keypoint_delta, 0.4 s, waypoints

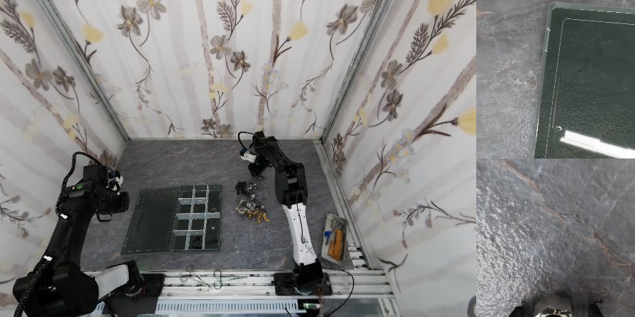R 89 870 631, -14 98 11, 64 1 76, 39. L -441 725 366, -5 95 32, 99 0 17, 20. Camera 887, 0 77 64, 100 0 0

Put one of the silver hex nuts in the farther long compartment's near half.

R500500501526500529475499469 L500500500496500500505500502
